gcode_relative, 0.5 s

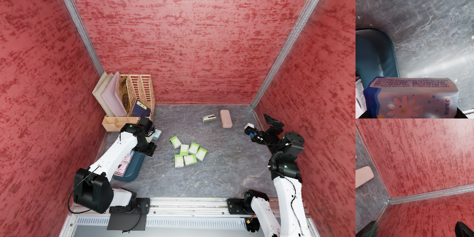R 300 -332 340, 99 6 -11, 13 -29 95, 82. L 242 232 147, 12 -3 -99, -33 -94 -1, 65. Camera -120 59 879, 63 0 -77, 1 -100 0

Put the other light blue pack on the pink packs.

T2 G91 G1 X-14.3 Y60.6 Z15.0 A0.1 B0.0 C4.2 S60.6
